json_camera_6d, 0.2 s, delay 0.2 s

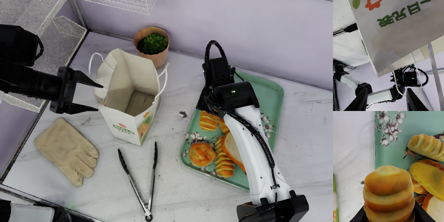R 152 -20 720, 9 3 100, 94 34 -9, 55. L -176 -33 549, 75 18 64, 21 -98 2, 49. Camera 789, 0 -40 -92
{"right": {"position": [0.152, -0.020, 0.720], "rotation": [0.342, -0.940, 0.001, 0.936, 0.340, -0.092], "gripper": 0.055}, "left": {"position": [-0.176, -0.033, 0.549], "rotation": [-0.625, -0.122, 0.771, 0.215, -0.976, 0.019], "gripper": 0.049}}

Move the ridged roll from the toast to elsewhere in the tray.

{"right": {"position": [0.154, -0.024, 0.715], "rotation": [0.345, -0.938, -0.016, 0.933, 0.345, -0.099], "gripper": 0.051}, "left": {"position": [-0.199, -0.022, 0.524], "rotation": [-0.566, -0.245, 0.787, 0.224, -0.965, -0.139], "gripper": 0.050}}
